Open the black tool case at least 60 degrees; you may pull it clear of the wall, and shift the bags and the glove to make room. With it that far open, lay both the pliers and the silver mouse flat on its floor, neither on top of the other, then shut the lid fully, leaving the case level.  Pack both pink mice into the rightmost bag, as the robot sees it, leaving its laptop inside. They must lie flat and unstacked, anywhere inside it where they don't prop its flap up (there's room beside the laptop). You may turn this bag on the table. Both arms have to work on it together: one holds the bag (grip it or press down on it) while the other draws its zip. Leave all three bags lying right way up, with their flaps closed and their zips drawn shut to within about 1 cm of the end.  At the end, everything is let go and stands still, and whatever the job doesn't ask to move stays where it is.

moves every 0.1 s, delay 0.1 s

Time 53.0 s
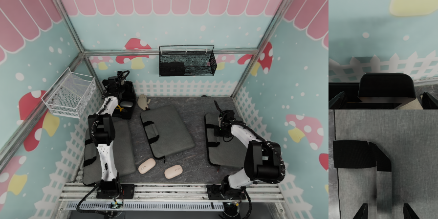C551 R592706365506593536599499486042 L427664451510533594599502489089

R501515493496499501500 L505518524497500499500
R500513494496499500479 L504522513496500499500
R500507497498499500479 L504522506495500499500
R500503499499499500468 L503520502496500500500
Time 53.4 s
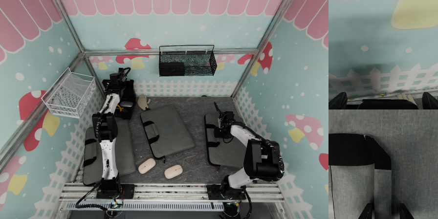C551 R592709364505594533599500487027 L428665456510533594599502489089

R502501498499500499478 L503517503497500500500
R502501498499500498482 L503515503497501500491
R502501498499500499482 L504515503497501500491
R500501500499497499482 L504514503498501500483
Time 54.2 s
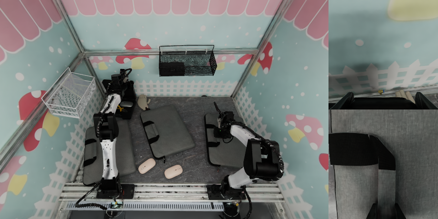C551 R591709364503594533599500489018 L429668457511535593599501488073

R483498512500475499490 L497506484501500500500
R479498513500472499490 L497508470501500500507
R475497513500470500490 L497510458500500500500
R473497513500469501490 L495516448
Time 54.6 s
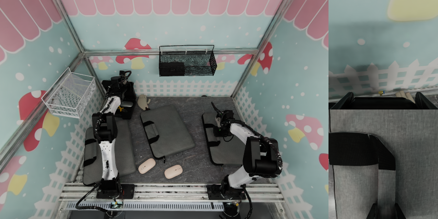C551 R591709367501594533600498500018 L429668453510530595599501489073

R471497512500469501490 L495521443496501500500
R472497509500472502490 L495529443494501500500
R473497507500475503490 L495534444492501500500
R476497504499481503490 L495540448490501501500
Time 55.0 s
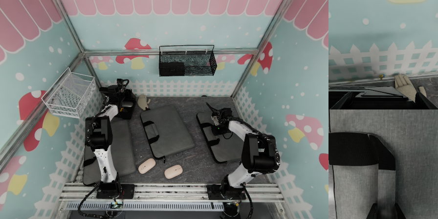C551 R588709370497594533598497519018 L427672437509530595599501490073

R479497502499485503490 L495545450487501501500
R481497500499487503490 L496550454485501501500
R482497500499489504490 L496554457484501501500
R482498499499490504490 L496555463484501501500
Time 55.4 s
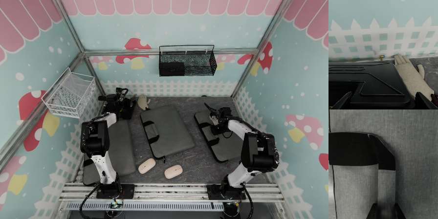C551 R587709371495594533597496525018 L426684422509538592599501490073

R483497500499490504490 L497555467484501501500
R484498499499491504490 L497552472484501501500
R487498499499494504490 L498548476485501501500
R493497499500497503490 L498543481487501501500
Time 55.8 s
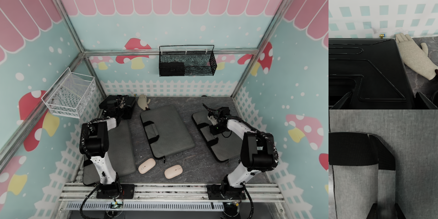C551 R584709371491595531594498533018 L425695416509547588599501489073

R497497500 L499541483488501501500
R500496502 L499537484489501500500
R501497502501503501490 L499532486491501500500
R501497502501503501490 L500522488493501500500
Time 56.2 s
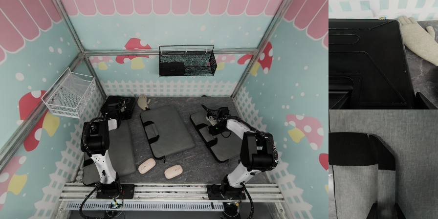C551 R582709371489595530593499537018 L424704414508554584599501489073

R501497502501503501490 L500515489495501500500
R501497502501503501490 L500511490496501500520
R501497502 L500510490496501500520
R501497502 L500498491496501500512
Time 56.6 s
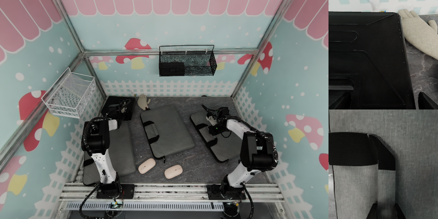C551 R582709371489595530593499537018 L424707413508556582599501489085

R501497502 L500484493
R501497502 L499464492
R501497502 L499445491
R501497502 L498440490
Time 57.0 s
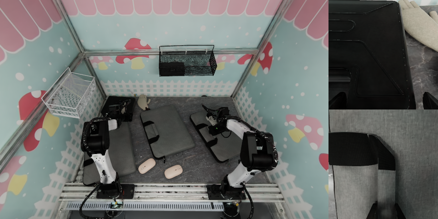C551 R582709371489595530593499536018 L425707410508561579599500489091

R501497502 L497441490505501500500
R501497502 L498459492504501500500
R501497502 L499475494
R501498502 L501483498
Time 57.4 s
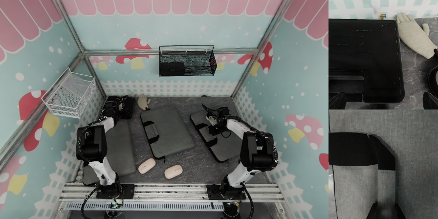C551 R582709371489595530593500536018 L423696407508560579599501490091

R501498502 L501482500503502500500
R501498502 L501480501504502500500
R501499502 L501479502505502500500
R500499501 L500479503505501500500
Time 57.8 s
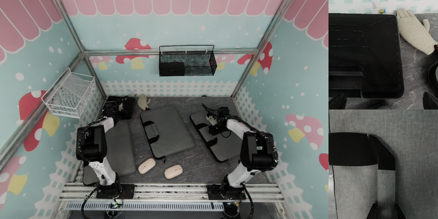C551 R582709371488595530594500535018 L424697406508562578599500489091

R500499501 L500480503505501500500
L500486503504501500500
R501499501 L500495501
hold
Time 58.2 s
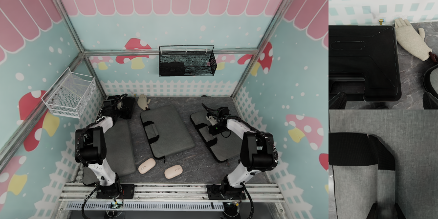C551 R582709371488595530594500535018 L424691407509558581599501488091

L500503500
L500503500
L500503500
L500503500
L500503500
L500503500
L500503500
L500503500
L500504499
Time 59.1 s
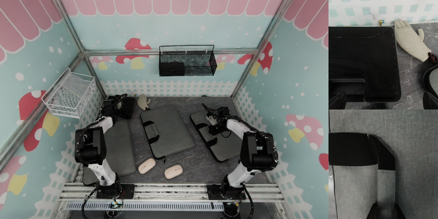C551 R582709371488595530594500535018 L424690407509558581599501488091

L500504499
L500504499
L500504499
L500504499
R500500501500500499524 L511504498499503500495
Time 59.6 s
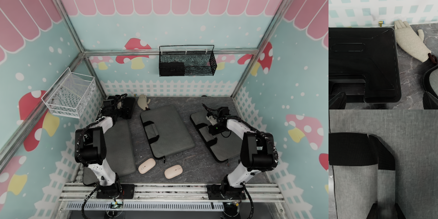C551 R582708371488595530594500535018 L424690407509558581599501488091

R500500500500500499524 L522503497499506500495
R501492500500499499520 L550502495500514499483
R503490497498499498500 L574499494502521499486
R503479495496498498500 L593495492503527498477
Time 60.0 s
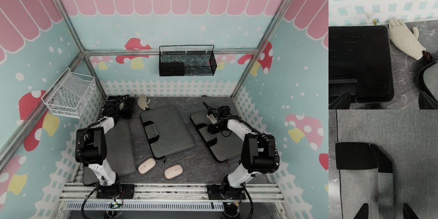C551 R581704373487593536594500533041 L434692406517559579598500479074

R503470491494498497500 L598490491505528498484
R502473489493498497500 L596488492506528497476
R502483485492498497500 L596489492505528497484
R503501482490498497500 L595490494505529497477
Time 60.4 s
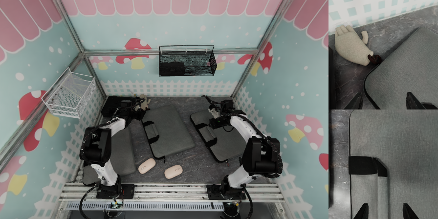C551 R581692376487591540594499533041 L461691403539556573589499454047

R504512482489498497500 L596490496505529497485
R507514474488501497500 L597489497505528497478
R510513466488503497500 L598489496505527497485
R518512441484510496500 L593493497504524497486
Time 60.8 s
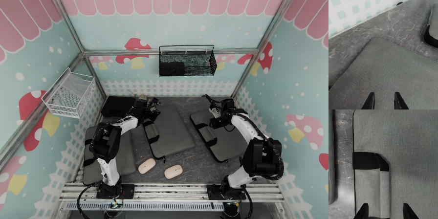C551 R581690373487592537595500533041 L496690401563551559569499427015

R526515419479515496500 L587499498503520498493
R532518402475520495493 L574506499501515499500
R534519396473521494493 L565509501500511500500
R533522393472522495493 L559512502499508500494
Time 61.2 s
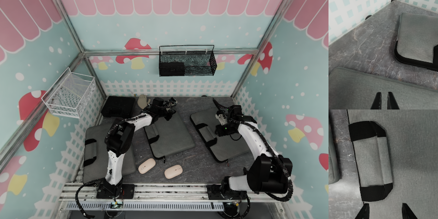C551 R587688354492594532598503518036 L520690401573548549555501416006

R532523392471521495500 L557512504499505500494
R526539406473515496500 L557515506498503500500
R519553420476509497500 L556518507
R511555442480502498500 L555520508497499502500
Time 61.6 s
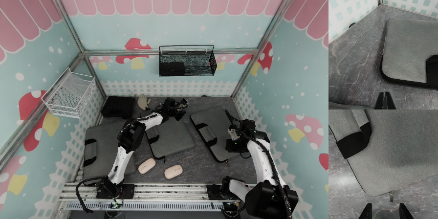C551 R596693328499598520600502493032 L539694402578546543548502412000

R508546460485498498500 L553522508497497502500
R506526479491495498500 L542519507496497502500
R505516487492495497500 L531518505496496502500
R504511488492495498500 L514513503496496503500
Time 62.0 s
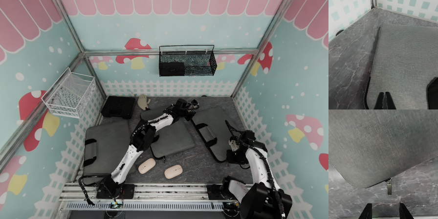C551 R597703319499599512599502489032 L557699405579545542546502411000

R503511486491495498500 L505509502496496503500
R502511484490496499500 L500506501497497502500
R501511483490496499500 L501504501498498501500
R501510484490496499500 L501505501498498501500
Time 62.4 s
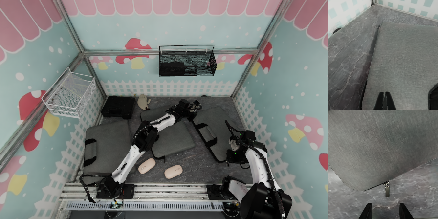C551 R598704319500599512600501490032 L558700405577547543548502412000

R500507487492497500500 L501505501498498501500
R500504491495499500500 L501505500
R499502494 L501505500
R499500497 L501503499
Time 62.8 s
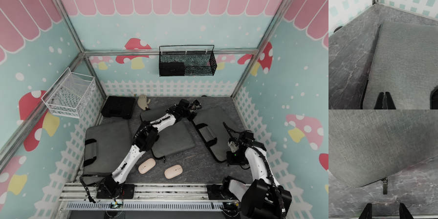C551 R598706316501600506600499493032 L558701406576548544549501413000

R499500499 L502501499
L502499498
L502498499
L501498499
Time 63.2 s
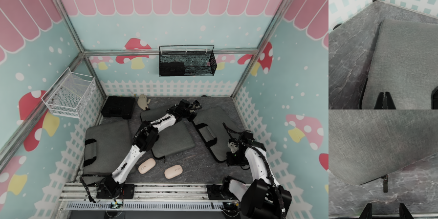C551 R598706315501600505600499493032 L558702405576549544549501413000

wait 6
R500508500500498500500 L500507500
R501517500500495500500 L500516500
R501526499500495500500 L500527500
R502530502501495499500 L500539499
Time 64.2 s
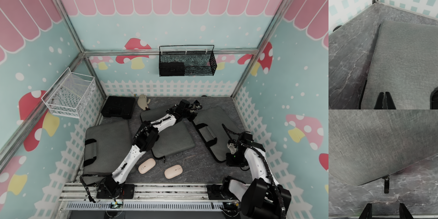C551 R597710313500600502600500495032 L559702406576547544549502413000

R504526506503496499500 L499546498
R504522509504497499500 L499547498
R505512510505497498500 L499538498
R504506509504498498500 L498538497
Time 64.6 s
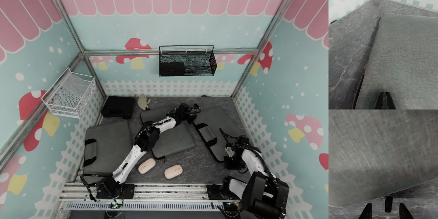C551 R597718313500600501600500496032 L559709406577545545549502413000

R503502508504498499500 L496538495496500503500
R502501505502498499500 L495538494495500504500
R501501503 L494538492493500505500
R501501502 L493538492493500506500
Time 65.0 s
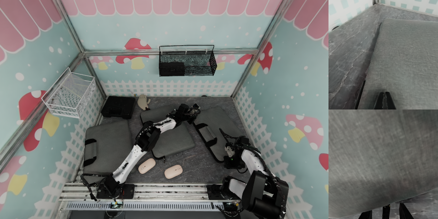C551 R598718314501600504600499497032 L560709407578541546549504413000

L493538492493500506500
R500501501500499500485 L493538492493500506500
R500501500500499500485 L493537492492500506500
R500501500500500500484 L493536492492500507500
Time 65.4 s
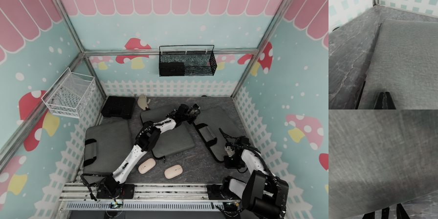C551 R598718315501600504600499498021 L560709407579540547549504413000

R500500499500500500491 L493536492492500507500
R499500499 L493535492492500507500
R498500499 L493535492492500507500
R494499498 L493535492492500507500
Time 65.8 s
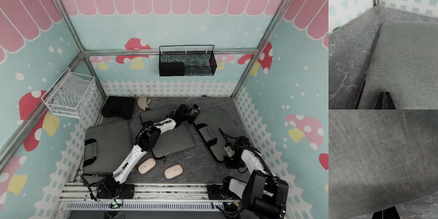C551 R598719315501600504600499498008 L560709407579540547549504413000

R491500496500499500500 L493535492492500507500
R486500493 L493535492492500507500
R481499493 L493535492492500507500
R478499492500503502500 L493535492492500507500
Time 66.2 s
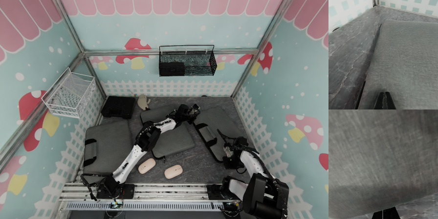C551 R597719314503600505600497501008 L560709407579540547549504413000

R478499493500507503500 L493535492492500507500
R478499495500513503500 L493535491492500507500
R477499496501518503500 L493533492492500507500
R477499499501522503500 L493533492492500507500
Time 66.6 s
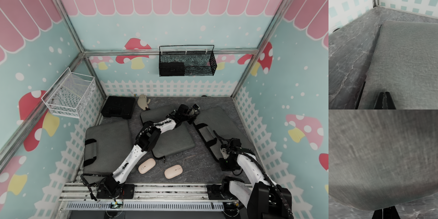C551 R591719312504600503600497499008 L560709407579539547549505413000

R478499502502525503500 L493533492491500507500
R480499505501527502500 L493533492491500507500
R480499507501527502500 L493533492491500507500
R482499510501528501500 L493533492491500507500
